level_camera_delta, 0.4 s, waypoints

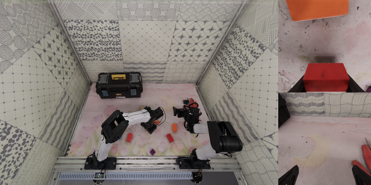R 337 808 501, -18 39 90, 98 6 17, 93. L 76 861 337, 3 100 2, 71 -1 -71, 59. Camera 903, 0 78 63, 100 -1 0

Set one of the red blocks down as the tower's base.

R500500500 L496515498497500503490
